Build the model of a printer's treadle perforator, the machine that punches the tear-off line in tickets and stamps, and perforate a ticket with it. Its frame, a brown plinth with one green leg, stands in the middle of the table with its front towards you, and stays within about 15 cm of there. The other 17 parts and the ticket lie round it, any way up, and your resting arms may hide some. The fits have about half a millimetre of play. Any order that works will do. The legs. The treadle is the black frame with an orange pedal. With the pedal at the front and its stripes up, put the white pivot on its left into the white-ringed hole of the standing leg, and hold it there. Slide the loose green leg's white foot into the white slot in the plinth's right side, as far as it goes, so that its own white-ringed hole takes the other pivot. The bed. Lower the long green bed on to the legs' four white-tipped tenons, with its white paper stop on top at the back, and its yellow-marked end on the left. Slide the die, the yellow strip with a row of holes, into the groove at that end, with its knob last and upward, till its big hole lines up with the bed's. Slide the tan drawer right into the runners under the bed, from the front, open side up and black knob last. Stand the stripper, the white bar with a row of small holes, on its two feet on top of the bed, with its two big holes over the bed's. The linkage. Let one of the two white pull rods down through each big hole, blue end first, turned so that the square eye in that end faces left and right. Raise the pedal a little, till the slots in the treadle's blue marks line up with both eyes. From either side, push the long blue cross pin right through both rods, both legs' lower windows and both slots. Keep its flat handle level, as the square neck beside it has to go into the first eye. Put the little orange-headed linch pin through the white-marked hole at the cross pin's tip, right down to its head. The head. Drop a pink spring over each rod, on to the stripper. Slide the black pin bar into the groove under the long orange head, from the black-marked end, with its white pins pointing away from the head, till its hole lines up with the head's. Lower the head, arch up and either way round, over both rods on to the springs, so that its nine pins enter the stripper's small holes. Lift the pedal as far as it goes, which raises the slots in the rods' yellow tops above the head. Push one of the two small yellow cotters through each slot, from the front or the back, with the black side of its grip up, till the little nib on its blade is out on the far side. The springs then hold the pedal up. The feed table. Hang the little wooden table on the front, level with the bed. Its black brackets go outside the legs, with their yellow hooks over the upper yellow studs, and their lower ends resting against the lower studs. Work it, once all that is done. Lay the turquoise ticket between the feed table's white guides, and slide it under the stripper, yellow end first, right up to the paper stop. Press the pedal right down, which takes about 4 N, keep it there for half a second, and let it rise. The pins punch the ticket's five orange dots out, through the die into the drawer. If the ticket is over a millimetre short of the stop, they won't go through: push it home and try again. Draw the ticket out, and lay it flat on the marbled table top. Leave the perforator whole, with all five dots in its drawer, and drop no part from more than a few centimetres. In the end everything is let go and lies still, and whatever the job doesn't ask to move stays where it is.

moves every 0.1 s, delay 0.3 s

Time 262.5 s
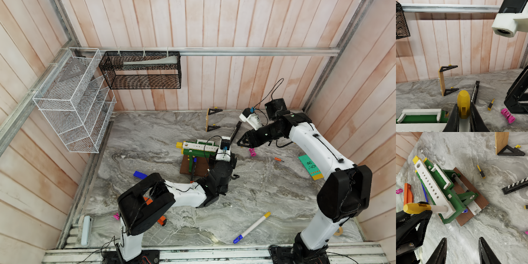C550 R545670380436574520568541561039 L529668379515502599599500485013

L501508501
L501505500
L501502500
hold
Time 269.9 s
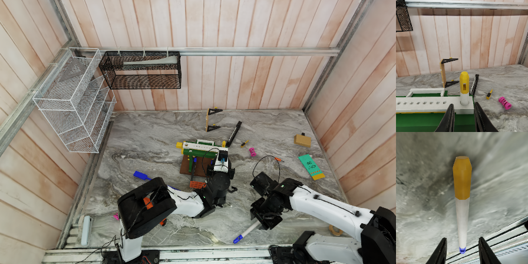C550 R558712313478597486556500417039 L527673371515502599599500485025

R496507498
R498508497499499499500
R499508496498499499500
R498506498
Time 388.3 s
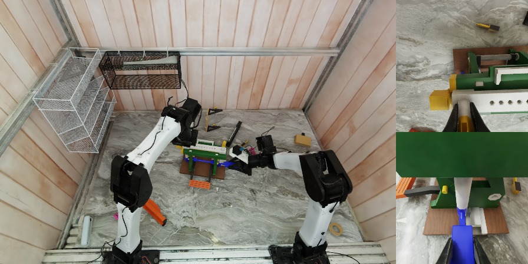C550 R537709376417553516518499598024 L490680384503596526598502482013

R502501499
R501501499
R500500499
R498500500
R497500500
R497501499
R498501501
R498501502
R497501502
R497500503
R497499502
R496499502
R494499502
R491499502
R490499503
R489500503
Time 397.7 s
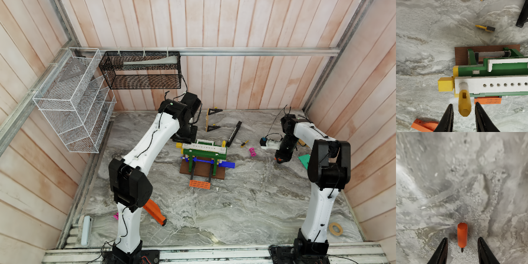C550 R601716388502600501546498589037 L489672382503596527598502482027

R499504498
R500503499
hold
hold
hold
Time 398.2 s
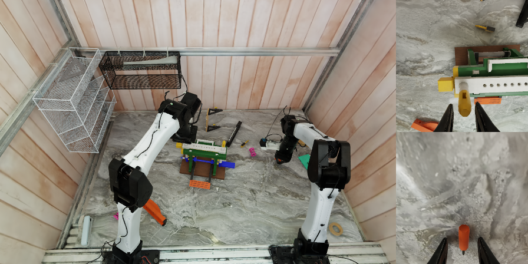C550 R601717387502600500546499589037 L489672382503596527598502482027

R500500500499500500476
R500500499499500500476
R500500500499500500487
hold
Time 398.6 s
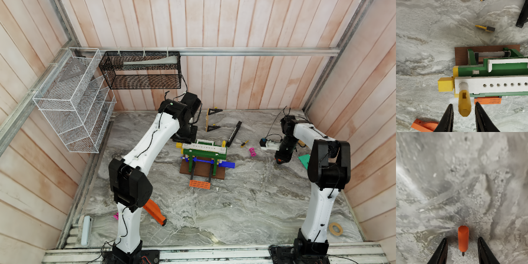C550 R601718387502600501546498589031 L489672382503596527598502482027

hold
R500499502
R500499502501500500487
R500499502501500500487
R500499502501500500491
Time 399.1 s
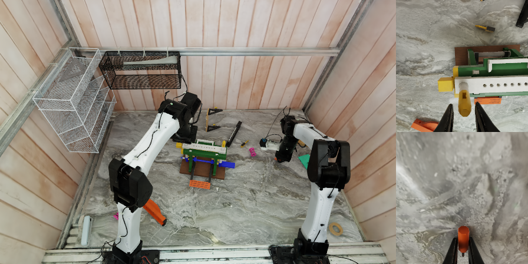C550 R601718387502600500546499589013 L489672382503596527598502482027

R500499501500500500491
R500499501500500500491
hold
hold
R500490500
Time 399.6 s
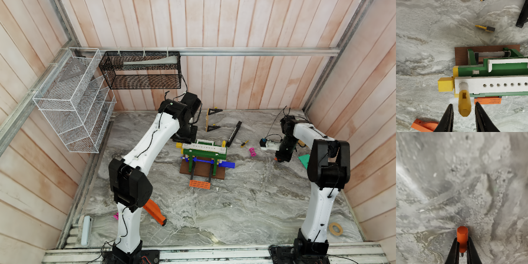C550 R601718387502600500546499589010 L489672382503596527598502482027

R500481500
R500473500
R500469498
R500476495
R500482494
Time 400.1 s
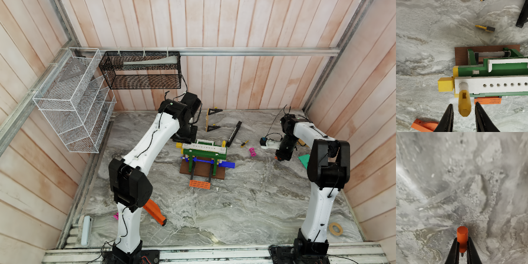C550 R601716389502600501547498589010 L489672382503596527598502482027

R499486494
R499487496
R500487498
R500487499
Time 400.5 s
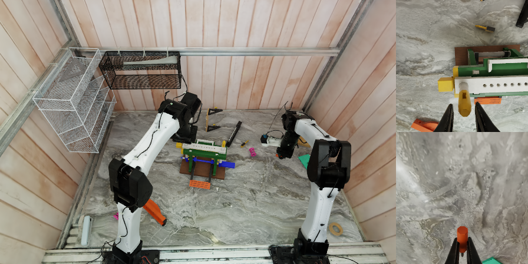C550 R601712388502600499547500589010 L489672382503596527598502482027

R500487499
R500488500
R500493500
hold
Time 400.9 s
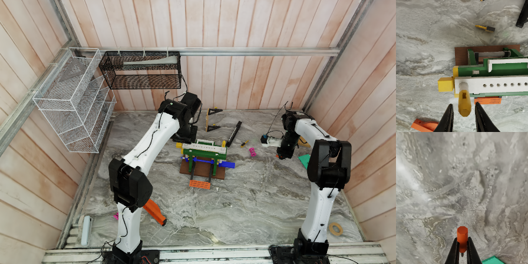C550 R601711388502600499547500588010 L489672382503596527598502482027

hold
hold
hold
hold
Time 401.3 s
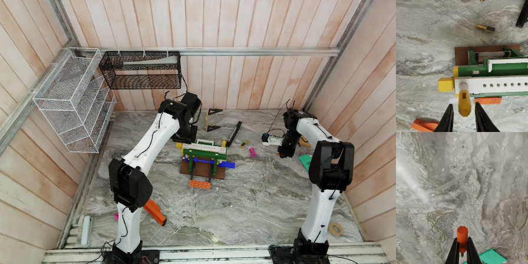C550 R601709388502600500547499588010 L489672382503596527598502482027

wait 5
R492488494499500503491 L499495496500502499500
R484475489497500507491 L498490491501505498500
R465452492502499516491 L499486486501509496500
R449431499509498524491 L499481481502513495500
R434417505519494530491 L510471475505524488500
R426412509526491534491 L521463472508534481500
R422412515534485535491 L527451475518541475500
R420413523541480535491 L528441481528543471500
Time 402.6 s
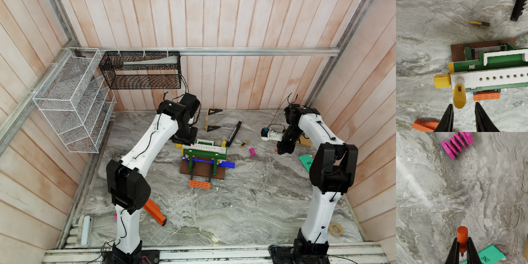C550 R594696388490599505546500589010 L490671379508596526597499474027

R419421518544475533491 L520440480534542471500
R420427511545472530491 L514440479539540472500
R423434501545469526491 L509446480542538475505
R427435497547469524491 L507451482544536477505
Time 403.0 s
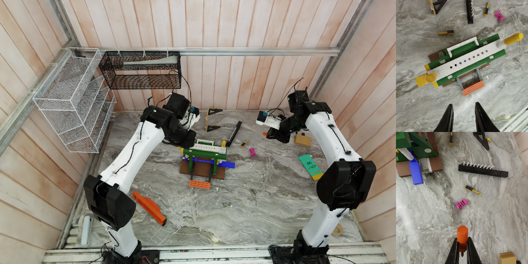C550 R573670390460586532536483592010 L495659371538588530581485443027

R431438489549469522491 L506457485547534481500
R433441483550469520491 L505461485549533483500
R435447473549469519491 L504464485552531485500
R436452466547470518491 L503465484554530487500
